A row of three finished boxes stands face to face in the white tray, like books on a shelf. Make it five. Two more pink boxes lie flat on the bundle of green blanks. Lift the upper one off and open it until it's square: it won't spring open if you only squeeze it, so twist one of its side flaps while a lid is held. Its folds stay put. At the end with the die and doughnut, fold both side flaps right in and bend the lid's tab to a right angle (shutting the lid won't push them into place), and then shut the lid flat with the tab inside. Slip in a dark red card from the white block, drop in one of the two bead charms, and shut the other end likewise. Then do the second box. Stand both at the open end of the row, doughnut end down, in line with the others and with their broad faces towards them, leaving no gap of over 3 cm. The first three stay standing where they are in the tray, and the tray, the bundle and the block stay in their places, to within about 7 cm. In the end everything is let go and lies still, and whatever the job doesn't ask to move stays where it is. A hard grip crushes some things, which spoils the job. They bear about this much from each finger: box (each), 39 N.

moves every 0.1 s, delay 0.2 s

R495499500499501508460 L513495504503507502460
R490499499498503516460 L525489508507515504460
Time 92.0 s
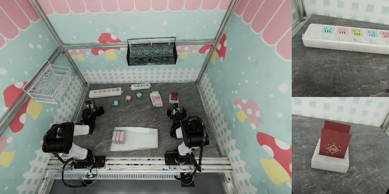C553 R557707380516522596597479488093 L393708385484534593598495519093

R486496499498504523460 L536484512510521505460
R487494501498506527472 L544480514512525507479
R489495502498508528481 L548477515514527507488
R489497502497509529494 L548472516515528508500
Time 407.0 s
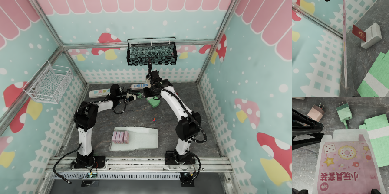C553 R501673387467584543592518536062 L485688401596511527506583444014

R498500499
R498500499
R498500499
R498500499
R498500499
R498500499
R498500499
R498500499
R498500499
R498500499
R498500499
R498500499
R498500499
R498500499 L500499499500501500511
R498500499 L501499499500501500511
R498500499 L500499499500501500507
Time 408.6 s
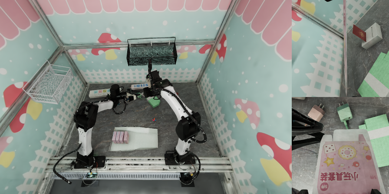C553 R501673387467584543592518536062 L485687401596511527506583444016

R498500499 L500500499
R498500499
R498500499
R498500499 L501502498
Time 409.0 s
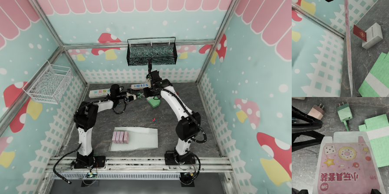C553 R501673387467584543592518535062 L485687401596511527506583445024

R498500499 L502504498
R498500499 L502504498
R498500499 L502504498
R498500499 L502504498
R498500499 L502504498
L502504498
L502503498
L502503498
L502503498
L502503498
L499503498
L496502497
L495502496
L492502495
L489502495
L488501495
L489499496500499500511
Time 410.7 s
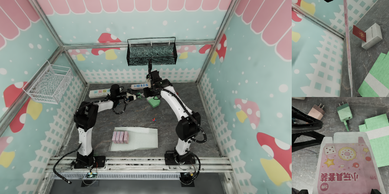C553 R501673387466584543592519535062 L485688401596511526506583444024

L489497498501499500511
L490497500501498500506
L490496501
L490496501
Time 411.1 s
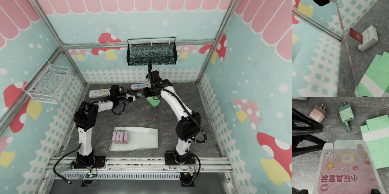C553 R500673387465583543591519536062 L484689399597510524505583444034

L490496501
L490496502500497501500
R502501500 L491495504501497501500
R504501500 L494496504
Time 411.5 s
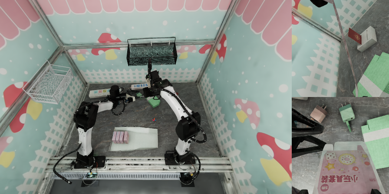C553 R499673387465583543591520536062 L484689399597510523505583444034

R506502500 L497499502
R507502501500502497500 L499501502
R507502501500502497500 L499502501
R507502501500502497500 L499502501
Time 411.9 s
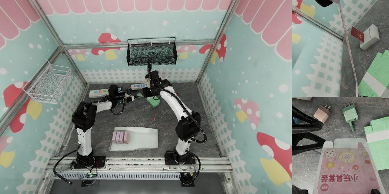C553 R498673386463583542590521537062 L482687399596510525505584445034

R507502501500502497500 L500502501
R506502501500502497500 L500502501
R506502501500502497500 L500502501
R506502501500502497500
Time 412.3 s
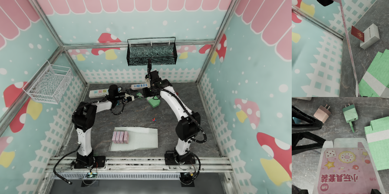C553 R498673386463583542590521537062 L482687399596511525505583445034

R506501501500502497500
R506501502
R505500502
R503499502
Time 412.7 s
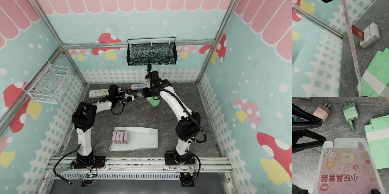C553 R499673386464583542590521537062 L482688400596511526506583445034

R502499502
R501499502
R500498502
R500498501
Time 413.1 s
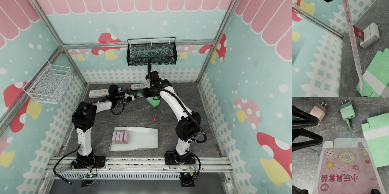C553 R500673386466584542591519536062 L482688400596511526506583445034

R500498501
R500498501
R500498501
R499498501
R499498501
R499498501
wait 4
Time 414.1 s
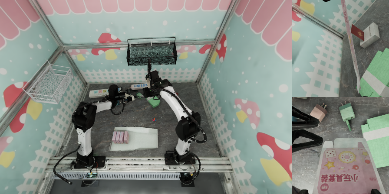C553 R500673386466584543591519536062 L482688400596511526506583445034

R500501500506501503500
R501500499511502505500
R502500498516503507500
R500491500520504509500
R497485504518503508500
R495484507513502506500
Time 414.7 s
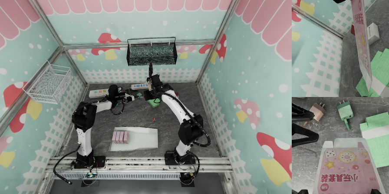C553 R501677384464579549591518536062 L482688399596511526505583445034

R495487508509502505500 L502500501
R497494505505502503500 L505501502
R498497502504501502500 L508501502
R499498500503501502500 L510501503
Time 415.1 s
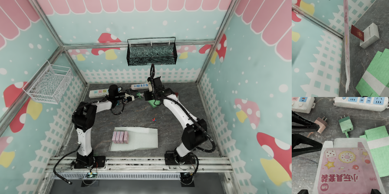C553 R500673386462573557591518537062 L482688399596511526505583445034

L510503505
R500496499 L509506507
R500496500 L506508507
L504508506498497500500
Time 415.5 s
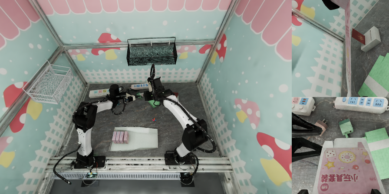C553 R500673386462572558591519537062 L485686399597510524505584446034

L502507506498497500500
R500502499 L501506506498497500500
L501506506498497500500
L501506506498497500500
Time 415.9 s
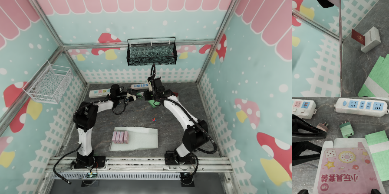C553 R500672386461570560591519537062 L486686399597510524505584446034

L501505505
L501502504
L501499502
L500497501
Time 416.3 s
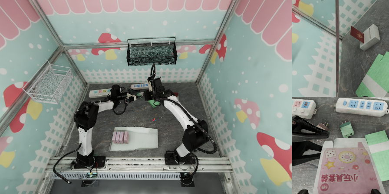C553 R500672386461570560591519537062 L486689400596511526505583444034

hold
hold
hold
L500500500500501500473
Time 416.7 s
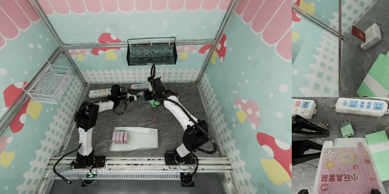C553 R500672386461570560591519537062 L486688401596511526506583444034

L500500500500501500473
L500500500500501500486
hold
L500502499
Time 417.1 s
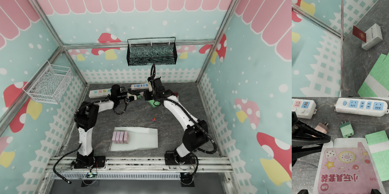C553 R500672386461570560591519537062 L486688401596510527506583445007

L500502499
R500501500504501502500 L500501499
R501500499509502503500 L500501499
R501499499515503506500
R500491502521504509500
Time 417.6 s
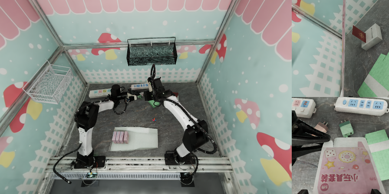C553 R500674385462570560591519536062 L486688401596510526506583445007

R499485506525505511500
R498480509527506512500
R497477510529506513500
R497475511530506514500
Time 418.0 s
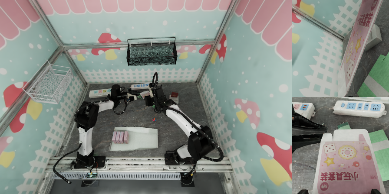C553 R501679381461561569591518536062 L486688401596510526506583445007

R498473510529506514500
R499470511529506514500
R499467511529506514500
R500466510528506513500
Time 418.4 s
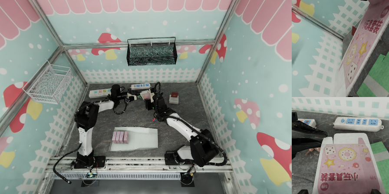C553 R501681381459542581591517537062 L486688401596510526506583444007

R501466509523505511500 L502500498
R501467509518504509500 L502500497
R501471509513503507500 L502500497
R500480506509502504500 L502500497
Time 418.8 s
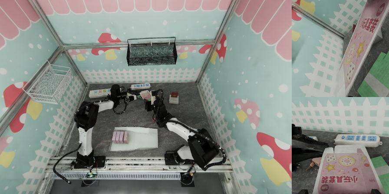C553 R501679382460526588591518537062 L485688401596511527506583444007

R500488505506501503500
R500491504505501502500
R500493503504501501500
R500496502
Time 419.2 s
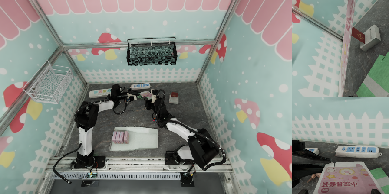C553 R501674383460519590591519536062 L486688400596510525506583444007

hold
hold
hold
R500502500
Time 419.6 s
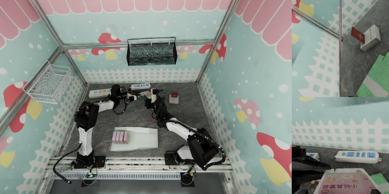C553 R501672384461515591591519536062 L486688400596510525506583444007

R500502500
R500502500
R499502500
hold
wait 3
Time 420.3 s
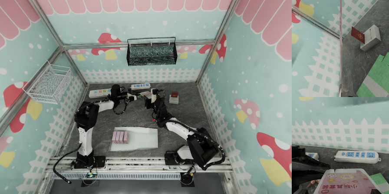C553 R501673384461515591591518536062 L486688400596510525506583444007

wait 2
R499498500503496494500
R499497501506492488500
R497495502509488483500
R496493502511485481500
R494491502512484480500
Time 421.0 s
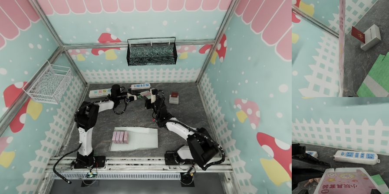C553 R501673384459515590591512539062 L486688401596510525506583444007

R492489501512483479500
R490488501513482479500
R490487500513482479500
R489489499512482479500
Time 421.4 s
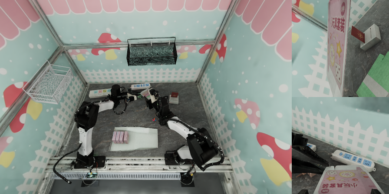C553 R500672385450516585584487552062 L486688401596510526506583444007

R489491499512482479500
R489491498512482478500
R490493497512482478500
R490494497511482478500
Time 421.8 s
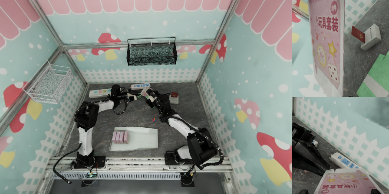C553 R499669385441517579571464561062 L486688401596510526506583444007

R490495496511482479500
R490495496511482479500
R491496495511482479500
R491496495511482479500
